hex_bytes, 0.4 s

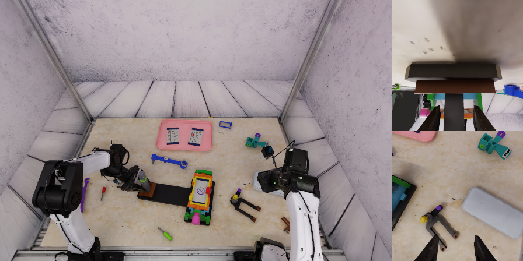R 257 698 380, -14 82 55, 97 -1 25, 39. L -227 841 418, 69 71 -11, 15 0 99, 36. Camera 892, 0 75 66, 100 0 0

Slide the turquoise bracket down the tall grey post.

9318E08E27827BD8AF6CC7B67AC73783C8137FC9A2
